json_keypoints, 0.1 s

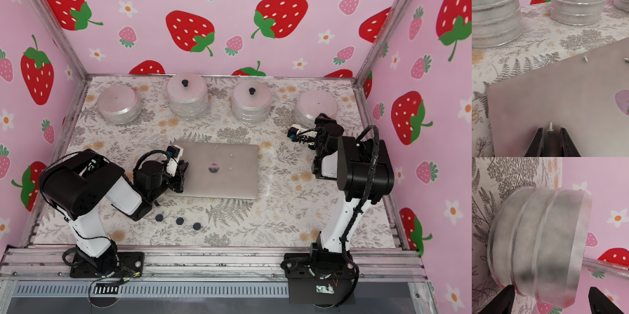R 469 -361 69, 93 -13 -33, 33 -4 94, 71. L 323 118 26, 79 -44 -43, -49 -87 0, 17. Camera -144 -49 891, 50 -1 -87, 0 -100 2
{"right": {"points": [356.7, -345.8, 108.8, 453.7, -359.1, 26.0, 483.8, -362.7, 111.6]}, "left": {"points": [228.3, 170.6, 77.9, 313.8, 101.5, 26.2, 331.9, 134.3, 26.0]}}

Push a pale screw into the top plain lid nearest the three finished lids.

{"right": {"points": [357.8, -345.6, 108.9, 456.1, -356.7, 26.9, 485.4, -359.5, 114.1]}, "left": {"points": [231.3, 170.4, 77.9, 317.5, 102.5, 26.2, 334.9, 134.4, 26.0]}}
